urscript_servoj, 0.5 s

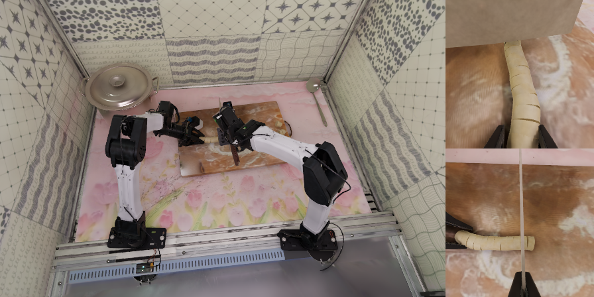R joints 46 104 81 -33 22 26, 366 -16 135, 62 12 -78, 21 -98 2, 3. L joints -9 126 79 -29 59 74, 399 98 36, 0 -88 -48, -100 0 0, 30. Camera -185 20 944, 51 -1 -86, 1 -100 2
servoj([0.7960, 1.8070, 1.4101, -0.5692, 0.3776, 0.4543]) # right
rq_move(246) # right
servoj([-0.1485, 2.1968, 1.3825, -0.5130, 1.0349, 1.2876]) # left
rq_move(170) # left

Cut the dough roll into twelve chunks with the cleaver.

rq_move(255) # right
servoj([-0.1485, 2.1968, 1.3802, -0.5156, 1.0384, 1.2876]) # left
rq_move(192) # left
